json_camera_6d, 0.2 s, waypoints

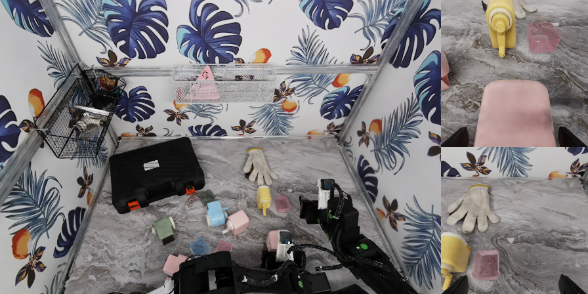R 310 172 783, -2 -36 93, 100 -2 1, 79. L 192 339 796, 1 -30 95, 100 1 0, 78. Camera 872, 0 -67 -74
{"right": {"position": [0.310, 0.172, 0.783], "rotation": [-0.015, -0.934, -0.358, 1.000, -0.021, 0.011], "gripper": 0.079}, "left": {"position": [0.192, 0.339, 0.796], "rotation": [0.013, -0.952, -0.304, 1.000, 0.014, -0.002], "gripper": 0.078}}

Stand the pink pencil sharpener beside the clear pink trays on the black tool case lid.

{"right": {"position": [0.311, 0.172, 0.783], "rotation": [-0.013, -0.937, -0.350, 1.000, -0.019, 0.014], "gripper": 0.079}, "left": {"position": [0.192, 0.342, 0.799], "rotation": [0.026, -0.952, -0.305, 1.000, 0.023, 0.012], "gripper": 0.079}}
